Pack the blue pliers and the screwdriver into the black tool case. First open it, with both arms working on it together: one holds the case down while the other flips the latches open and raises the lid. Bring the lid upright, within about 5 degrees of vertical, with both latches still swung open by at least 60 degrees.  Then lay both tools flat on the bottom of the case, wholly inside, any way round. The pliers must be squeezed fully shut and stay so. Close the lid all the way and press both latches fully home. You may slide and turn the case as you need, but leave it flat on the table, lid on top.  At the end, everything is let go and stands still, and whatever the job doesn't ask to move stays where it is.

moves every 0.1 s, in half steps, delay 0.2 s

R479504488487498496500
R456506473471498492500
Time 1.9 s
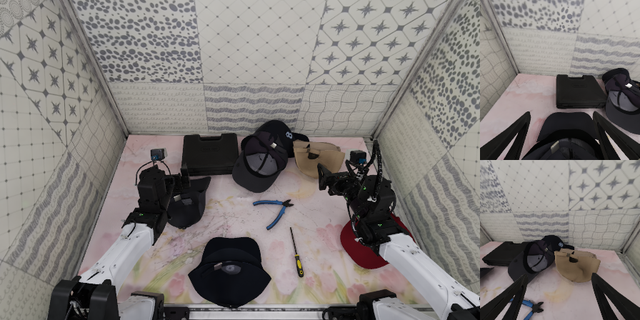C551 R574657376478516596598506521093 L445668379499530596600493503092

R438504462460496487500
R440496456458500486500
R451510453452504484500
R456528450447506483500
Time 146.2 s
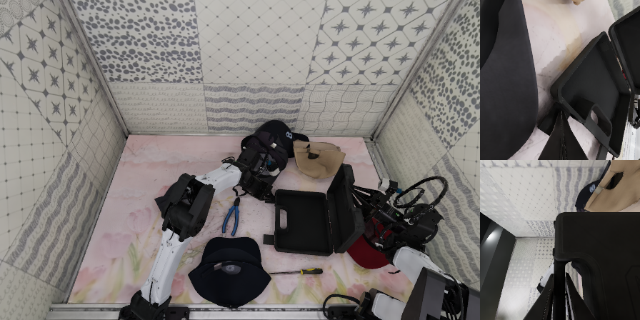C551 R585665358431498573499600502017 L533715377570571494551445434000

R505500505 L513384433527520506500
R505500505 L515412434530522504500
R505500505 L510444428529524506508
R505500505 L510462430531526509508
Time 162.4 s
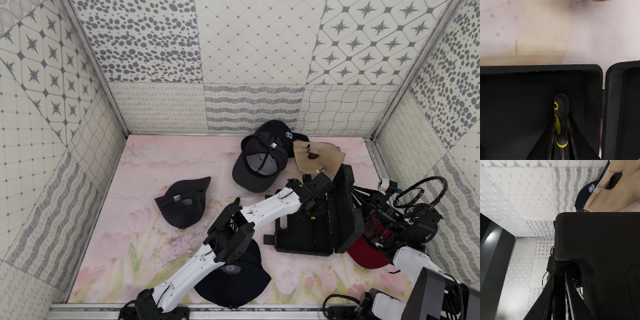C551 R585666358431499573500600501017 L571717366541587526591461487016

L506510502
L506510502
L506510502
L506508502
L506510502
L506508502
L506510502
L506508502
L506508502
L506510502
L506510502
L504510501
L504510501
L504510501
L504510501
L504510501
L504510501
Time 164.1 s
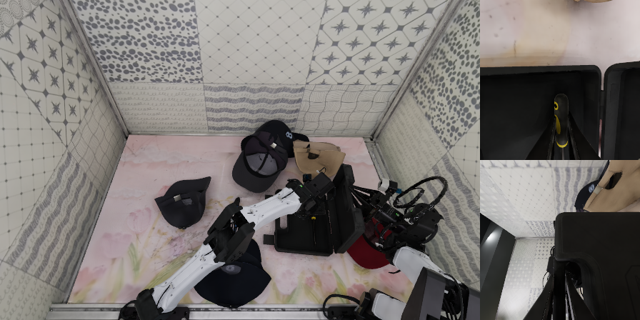C551 R585666358431499573499600501017 L571717366542587526591461487016

L504510501
L504510501
L504510501
L504508501501496502515
L504506501501496502515
L502506501501498502512
L491510502
L472472488
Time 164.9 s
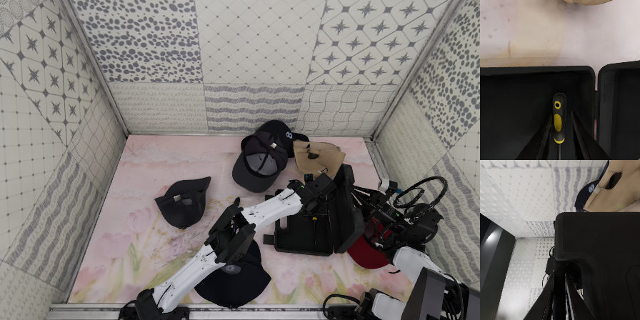C551 R585666358432499573499600501017 L573716366543586528591460487029

L453436474
L421412465497500510500
L404388466499502510500
L403390483502506507510
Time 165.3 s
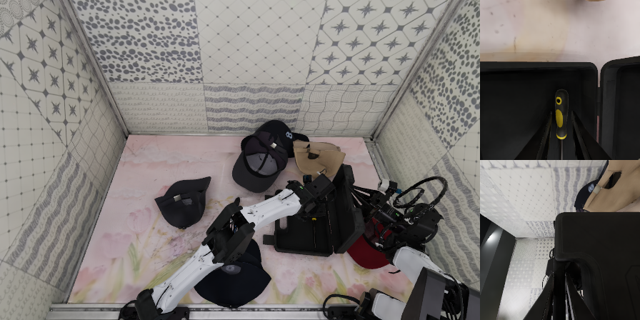C551 R585666358432499573499600500017 L571716365542587527591460487029

L405402496504512507510
L405426506504514507506
L398446506501514511508
L398454500501516513507
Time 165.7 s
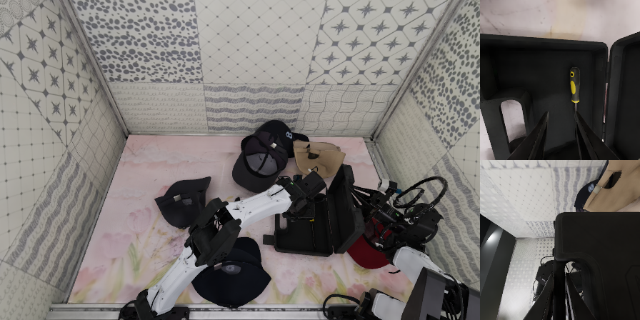C551 R585666358432499573499600500017 L555707358534591522594469486039

L405448496501518511500
L407442496501520511507
L405442496501520511507
L403444497501518511500
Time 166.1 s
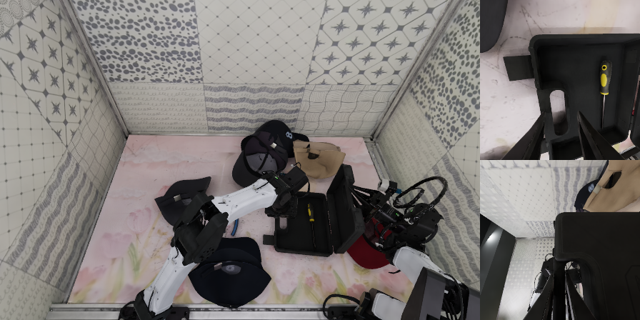C551 R585666358431499573499600500017 L540708358526595518596478481048

L400450494499518510508
L400450492499518512508
L400452492499520512500
L401452490501520513507
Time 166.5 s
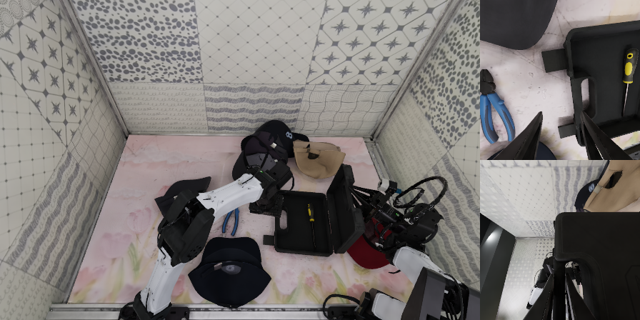C551 R585666358431499573499600501017 L526706358520597514596484475058

L399454488501520513507
L403456489501518513500
L429458492502516509500
L437460495502514507507
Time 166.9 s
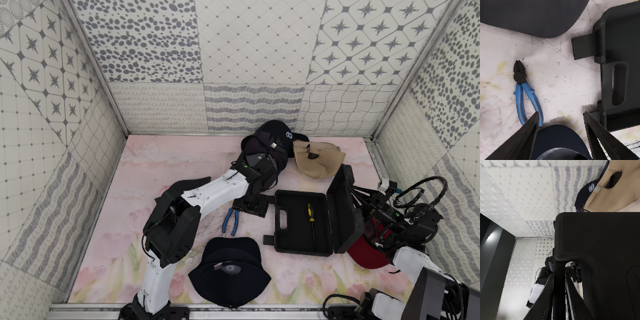C551 R585666358431499573499600501017 L512704357513599510594490469067

L443462494502512507507
L441462494502510507500
L445460495504508507500
L454460495505508505500
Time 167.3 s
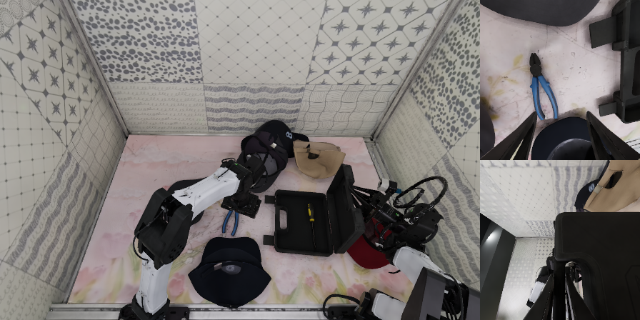C551 R585666358431499573499600501017 L505704357510599507593493464073

L460462495505508504500
L462462495505506504500
L462462495505504504500
L463462498505504504500
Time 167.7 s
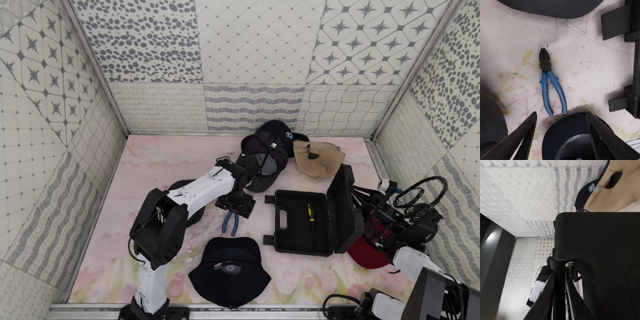C551 R585666358431499573499600501017 L499703356507600506592496461073

L464464496503504503500
L470464498
L474464495
L480464496
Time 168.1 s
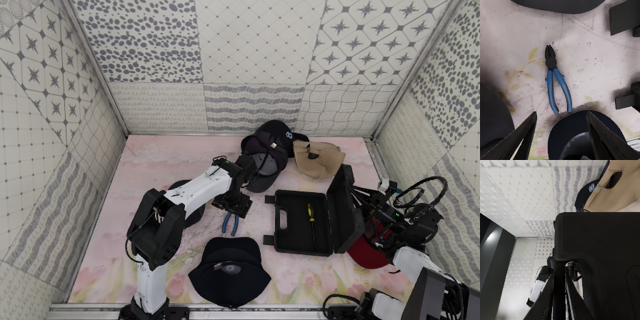C551 R585666358431499573499600501017 L496703356505600506591498459073

L482464497
L482464497
L482464497506500500500
L482464497506500500500
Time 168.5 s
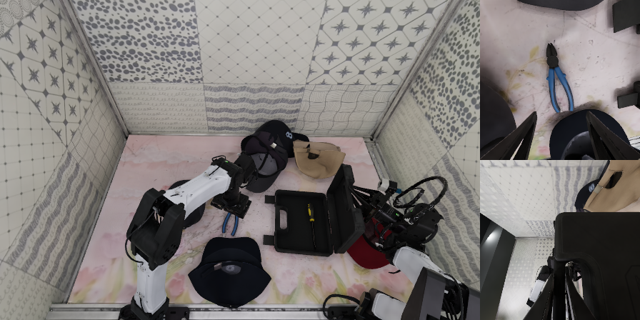C551 R585666358431499573499600501017 L495703356504600505591498458073

L484464498506500500500
L484464498507500498500
L484464498507500498500
L484464498507500498500
L487462501507500498500
L487464501507500498500
L487468501
L488474499
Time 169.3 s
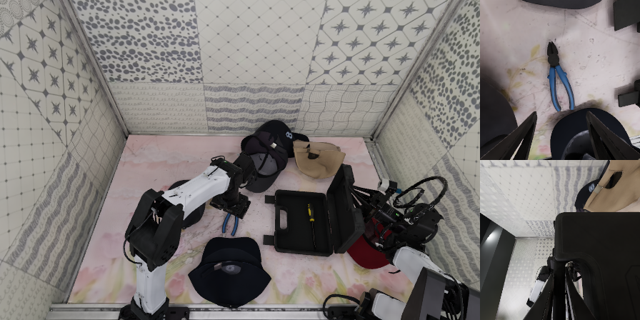C551 R585666358431499573499600501017 L495702356505600506591498458073

L488478499
L488478499
L488478499
L488478499
L488478499
L490480499
L494486498
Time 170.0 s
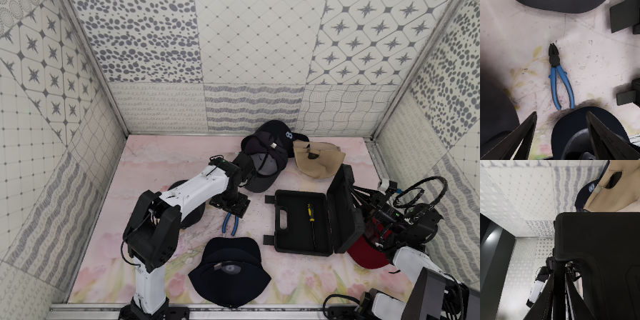C551 R585666358431499573499600501017 L494701356505600507591498458073

L498494499
hold
hold
hold
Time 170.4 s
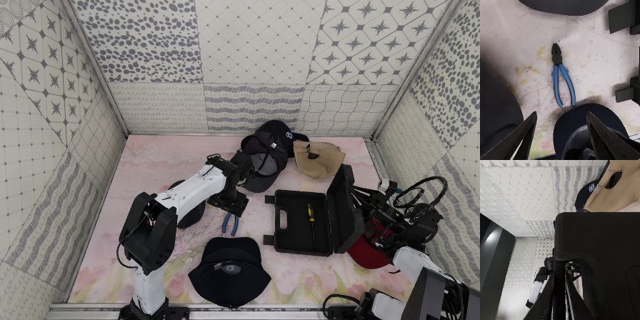C551 R585666358431499573499600501017 L493699356505600508591499458073

L504528493498486499500
L506556485498474501500
L507576481498466501500
L512574489501466498500
L519558499503472497500
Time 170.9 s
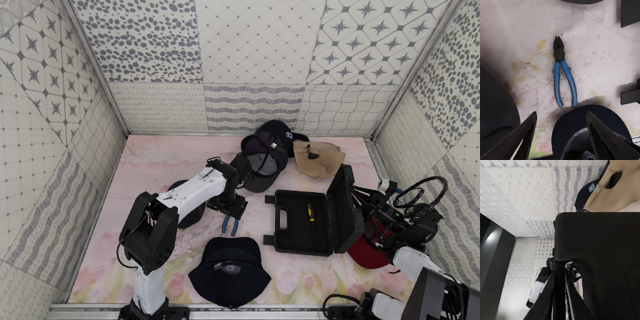C551 R585666358431499573499600501017 L492702354504600506592499462073

L519552505505482497500
L518550509503488497500
L513544506501492498500
L512544503
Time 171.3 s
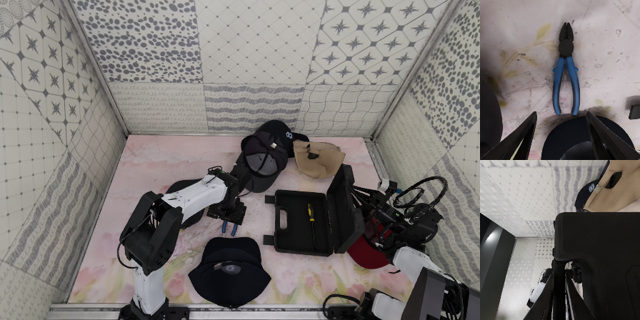C551 R585666358431499573499600501017 L492710352503600507597499474073

L510542501
L510544501
L509540498
L509538498
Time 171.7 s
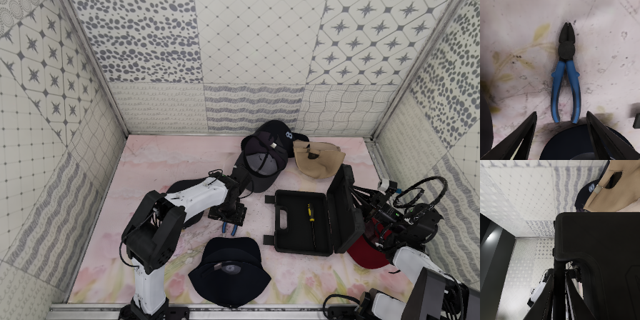C551 R585666358431499573499600501017 L492713353504600508597498476073

L509538498
L507540498
L507542496
L507536496
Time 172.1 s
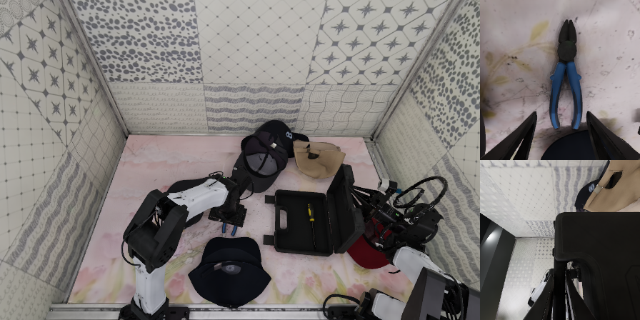C551 R585666358431499573499600501017 L493716353504600508597498476073

L507530498
L507526498
L505526495
L505526495
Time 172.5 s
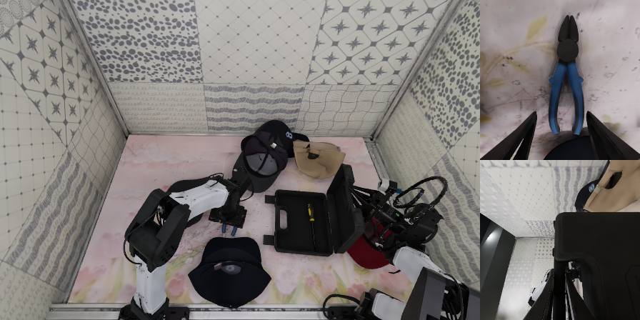C551 R585666358431499573499600501017 L493717353504600508597498476073

L505526495
L505524495
L505524495
L505524495
L505524495
L505524495
L505520495
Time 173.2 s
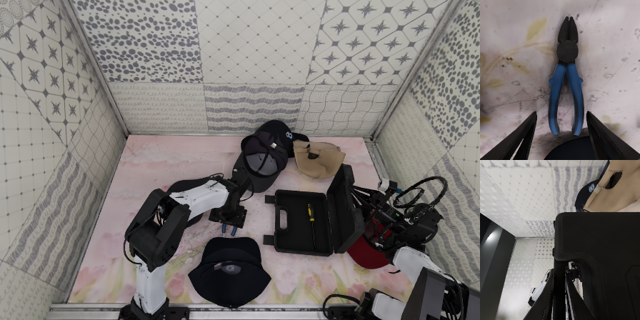C551 R585666358431499573499600501017 L493718353504600508597498476073

L505512495
L503504497
L503502497
L503502497
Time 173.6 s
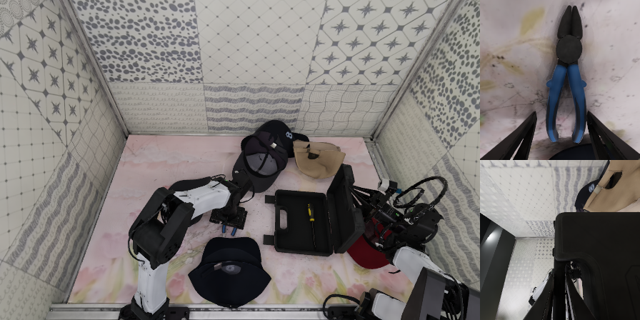C551 R585666358431499573499600501017 L493720353503600507597499477073

L503502497500500500482
L503502497500502500482
L501504496500502500473
L501504498500502500482
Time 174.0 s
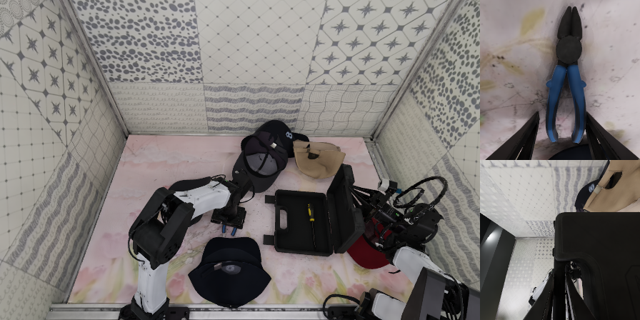C551 R585666358431499573499600501017 L493720353503600507597499478065

L499504498500500500486
L499504496498500499486
L499504496498500501486
L499504496
L499504498
L499504498
L499504498
L499504498
L499504498
L499504498
L499504498
L499504498
L499504498
L509482496
L520460497500496500490
L540436497500494500490
L560416501502490499490
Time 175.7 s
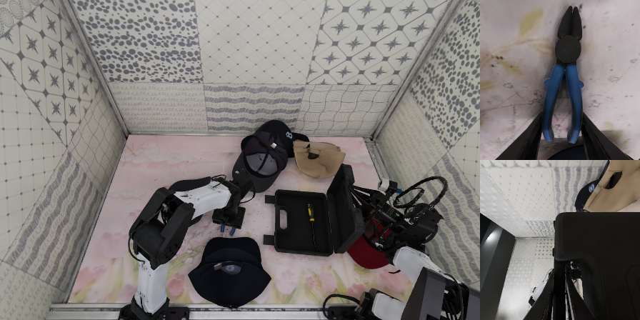C551 R585666358431499573499600501017 L494720353502600507598499478053

L584406505507488496490
L593408504507484498490
L587430494505484497490
L580446490503484497490
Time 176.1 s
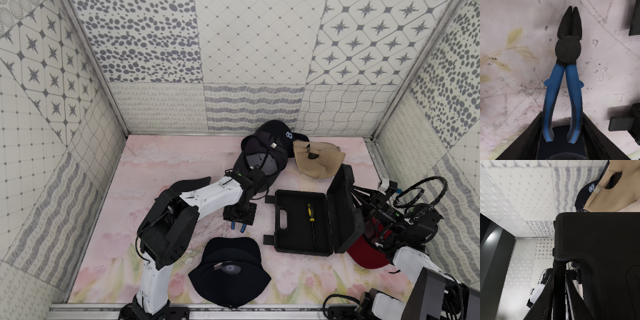C551 R585666358431499573499600501017 L502712352503600507598499480053

L560460488501484498490
L563464491502484494490
L573468492503486490490
L574468490503488488490
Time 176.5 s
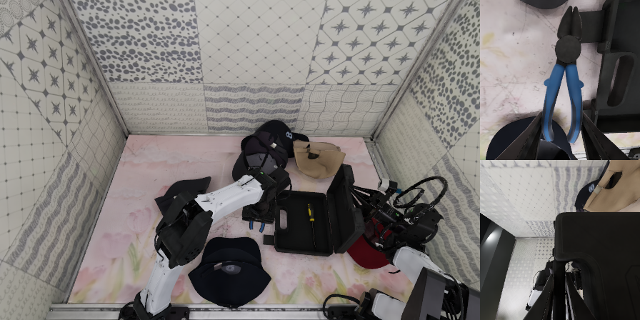C551 R585666358431499573499600501017 L519706350504600507599497485053

L582470488504490485490
L585470487502488484490
L582468490502488484490
L586468491503488482490
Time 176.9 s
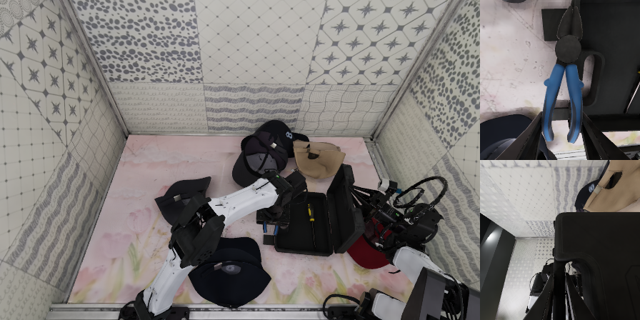C551 R585666358431499573499600501017 L531706348506600507599495490053

L586468489503490482490
L580468490502490484490
L582480488502490484490
L576490488502492486490
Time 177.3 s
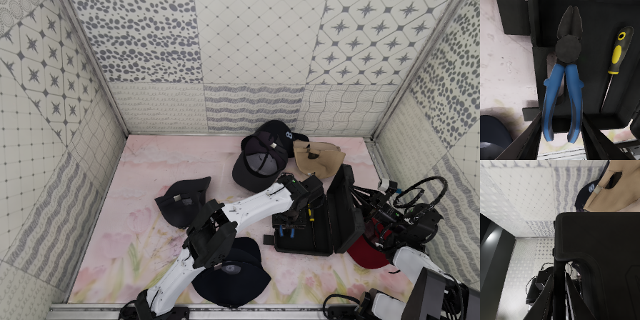C551 R585666358431499573499600501017 L544706345512599508599489494053

L554490493501492490490
L538502498500494494490
L524504503501496496490
L519498507502498494490
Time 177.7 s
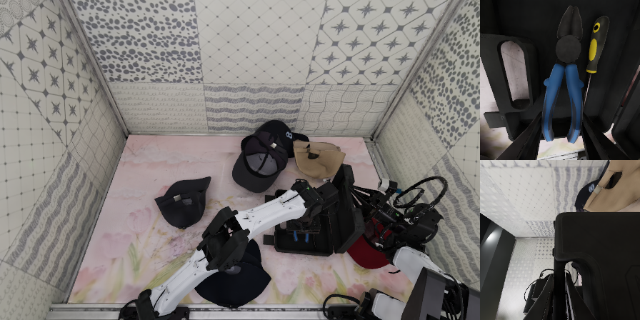C551 R585666358431499573499600501017 L555710343515599507599485497053

L517498507504500495490
L519492507504500493490
L523490509505500491490
L523490509507500491490
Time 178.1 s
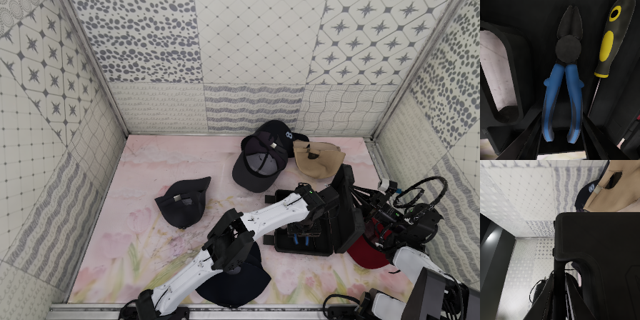C551 R585666358431499573499600501017 L555715342512599505599488499053

L523486509507500491490
L523484509507502491490
L520486510506502493490
L520492510506502493490
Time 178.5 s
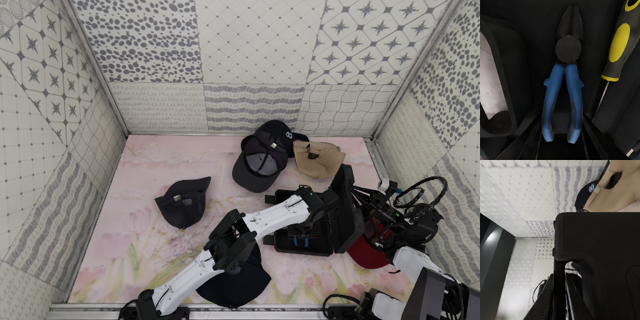C551 R585666358431499573499600501017 L556718342511599505599489499053

L516494509505502495490
L514494508505502495490
L516494509505502495490
L514492508505502495490
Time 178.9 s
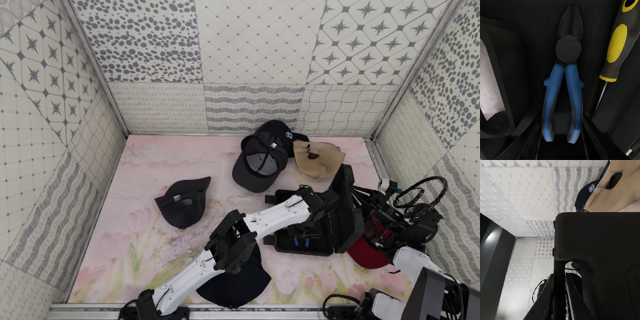C551 R585666358431499573500600501017 L556718342511599505599489499053

L514492508505502495490
L515494506505502495490
L515492506506502493490
L514492508506502493490
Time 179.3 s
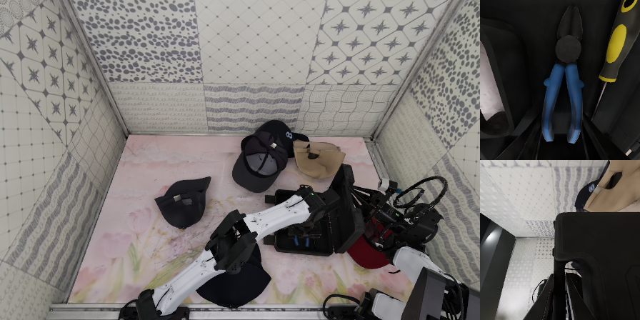C551 R585666358431499573500600501017 L556718342511599505599489499053

L514494508505500495490
L514494508505500495490
L514492508506502493490
L515492506506502493490
L515494506505502495490
L514494508505502495490
L514492508506502493490
L515494506505502495490
L515494506505502495490
L515494506506502493490
L514492508505502495490
L514494508505502495490
L514494508505502495490
L515492506506502493490
L515492506506502493490
L515494506506502493490
L514494508506502493490
L513494506505502495509
L511494505505502495500
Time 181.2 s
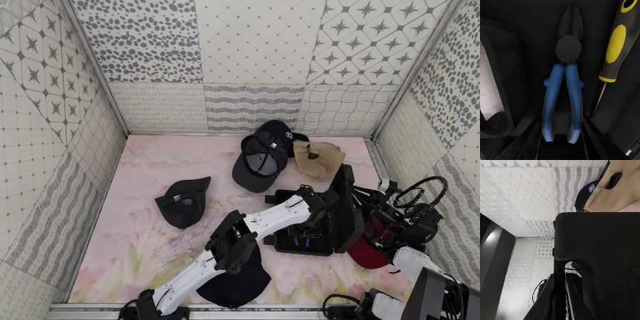C551 R585666358431499573500600501017 L556718342511599505599489499053

L509494505506502493514
L507494504506502493512
L505494505505500495506
L500496506
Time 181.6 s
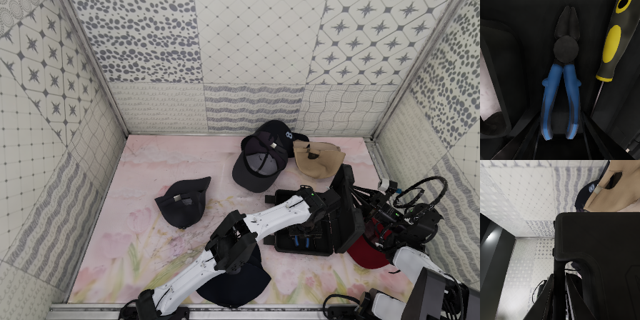C551 R585666358431499573500600501017 L557718342513599506599487499062

L498496506
L498496506
L494468507503500497500
L488438505505500495500
L486410506507500491500
L484380506510500488500
L473362515516510482500
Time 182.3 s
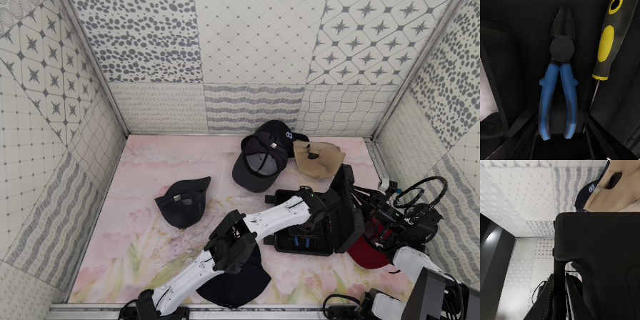C551 R585666358431499573500600501017 L558718342514599506599486499065

L460360522523520479500
L449388533527534479491
L450416550534542476491
L454444558536548477489
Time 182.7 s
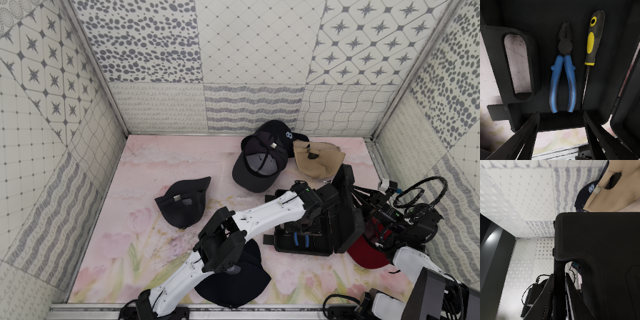C551 R585666358432499573499600501017 L552705341517598508598483493063

L463454558538552477494
L471452558539554474491
L473444557541556472494
L473440557542556470491
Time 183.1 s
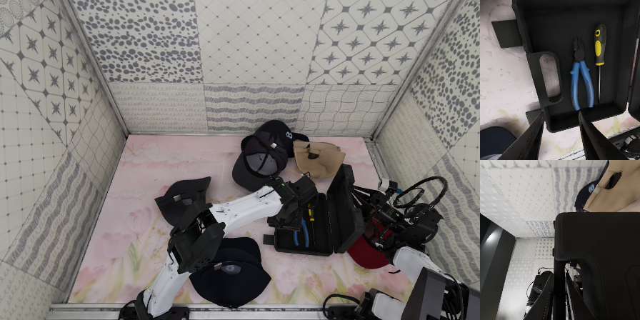C551 R585666358432499573499600501017 L542703345522597513595482476051

L475436557542558470494
L476438556542558470491
L474440553544560471494
L471442550543560473491
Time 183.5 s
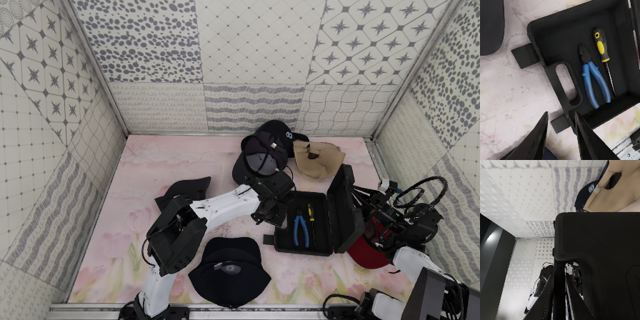C551 R585666358432499573499600501017 L531704352533593518584479450038

L474442549543560473494
L474440549543560473492
L472440546545562473494
L489440532538548476500
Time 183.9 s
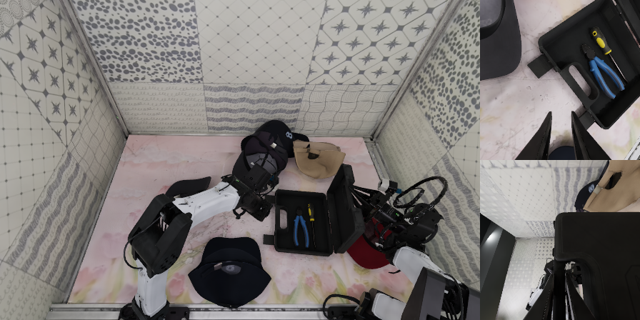C551 R585666358432499573499600501017 L524704357543588519571480432029

L492440529536546477494
L493440525536544477494
L489442524533542478500
L490446520528530481500
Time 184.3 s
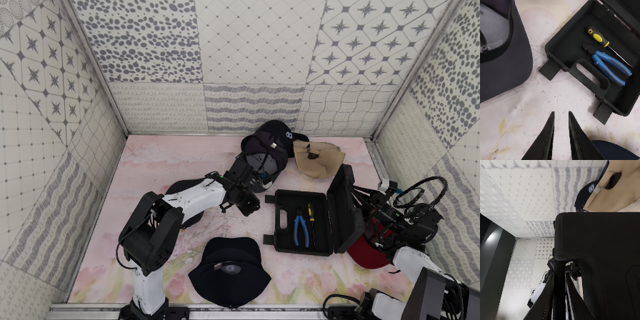C551 R585666358432499573499600501017 L517703363553583518552485416019

L496444520528528481494
L500446515526528482494
L498446516526526482500
L493448519523522484500
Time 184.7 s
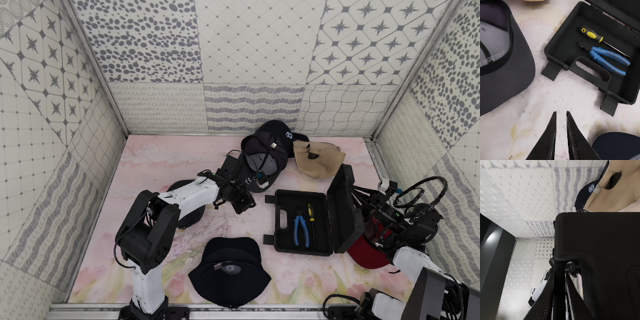C551 R585666358432499573499600501017 L514703365558580516541488409014

L493450517523522484500
L494452515523522484500
L496454513521520485500
L501456511518516487500
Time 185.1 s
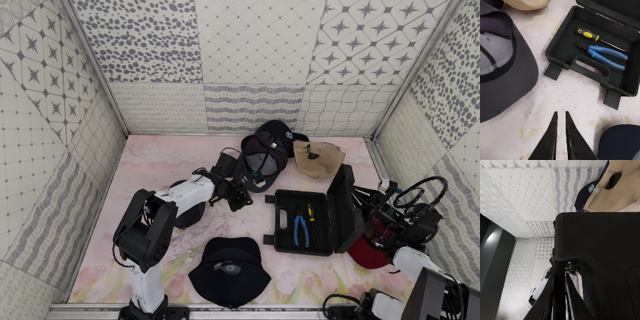C551 R585666358432499573499600501017 L512702366561578515534491406012

L506456508516514488500
L509458507514510487500
L507458506512508489500
L506460508512508489500
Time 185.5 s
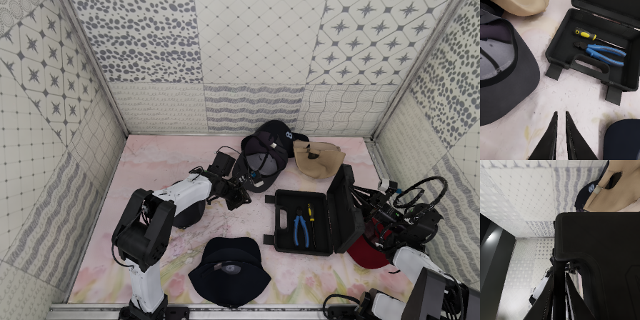C551 R585666358432499573499600501017 L510702367564576514529494404012

L506460508512508489500
L506460508512506489500
L506460508512506489500
L506460508512506489500
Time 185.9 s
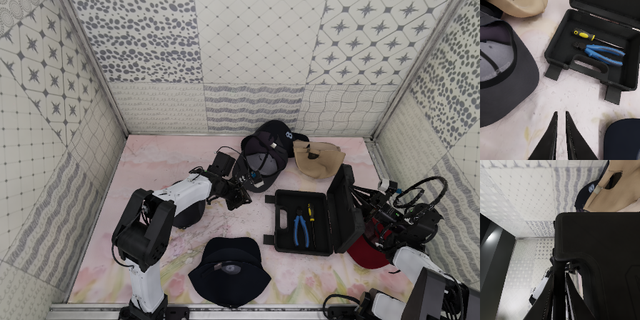C551 R585666358431499573499600501017 L510701367564576514528494404012

L506460508512506489500
L506460508512506489500
L506460508512506489500
L504462509511504491500
L504466507510504493500
L504474507508502494500
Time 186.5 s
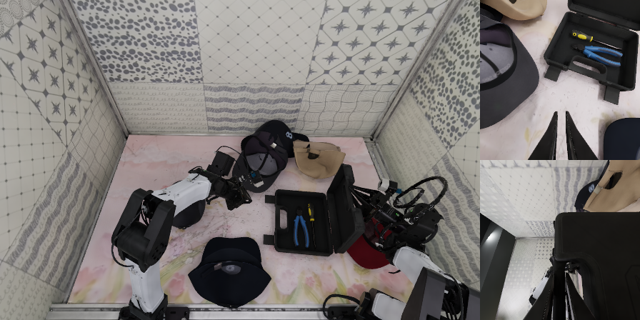C551 R585666358431499573499600501017 L511700367566574514526494404012

L503482505505502497500
L503486505
L503486505
L503486505
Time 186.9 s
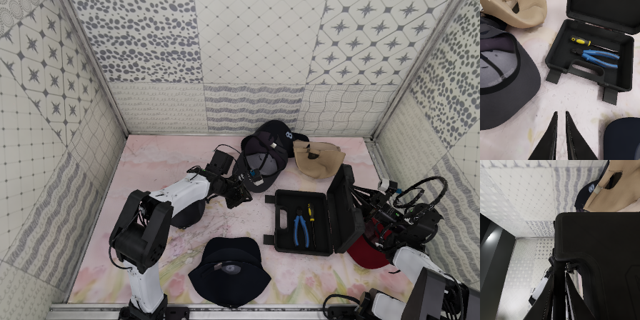C551 R585666358431499573499600501017 L511698367567573514525496403012

L503486505
L503486505
L503486505
L501488504
L501490502
L500494500
hold
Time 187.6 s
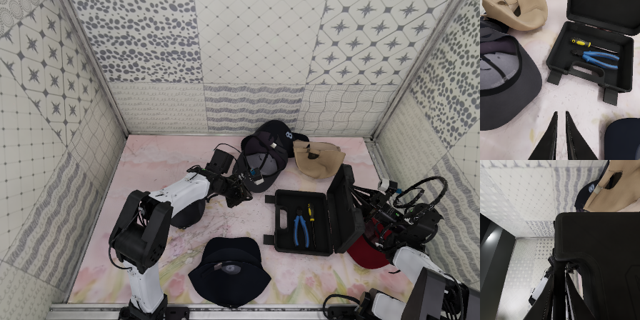C551 R585666358431499573499600501017 L511697368567572515525497403012

hold
R479500502499500489490
R460502503498500477490
R446502506497500466490
R443506509496502462490
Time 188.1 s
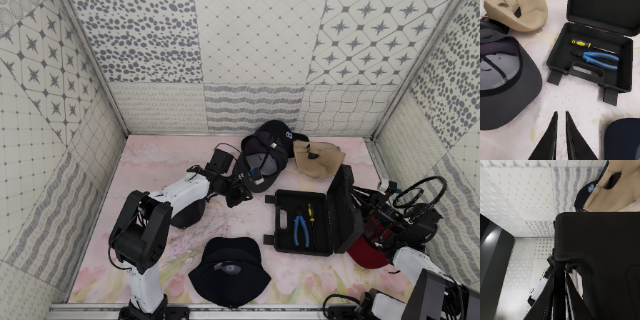C551 R584666358432500573501600501017 L511697368568572515525497403012

R449516510496504457490
R452524509496504455490
R454526510497506453490
R454526510497506453490
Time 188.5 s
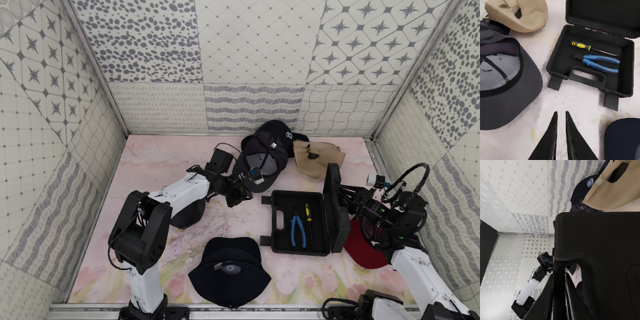C551 R573666359431513571518598500017 L511696368568572516525498403012

R456526508497506453490
R458526509496506455490
R462530508496506455490
R462534510497506453490
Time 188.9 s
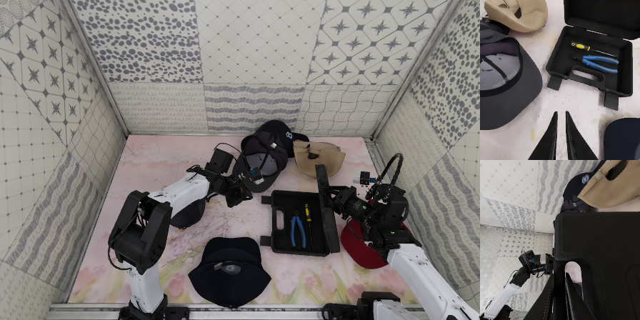C551 R564669359436528571539592498017 L511697368568572515525497403012

R464538510497506453490
R466540511497506453490
R470542510497506453490
R472546511497506453490
